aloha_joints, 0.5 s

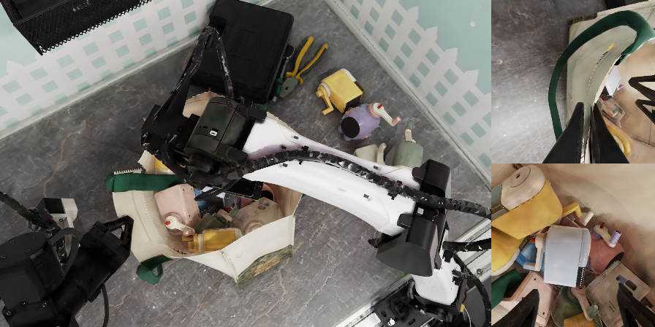R joints 35 122 122 -86 11 80, 358 -88 172, 14 -11 -98, -71 -70 -2, 78. L joints -20 87 62 -17 26 -42, 371 96 187, 48 -62 -62, -1 -71 71, 5. Camera 160 1 820, 29 -18 -94, -53 -85 0
[-0.356, 1.520, 1.076, -0.303, 0.455, -0.727, 0.05, 0.605, 2.131, 2.123, -1.498, 0.187, 1.396, 0.82]

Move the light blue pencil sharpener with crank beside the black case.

[-0.356, 1.520, 1.076, -0.303, 0.455, -0.727, 0.00, 0.610, 2.205, 2.193, -1.521, 0.145, 1.435, 0.83]
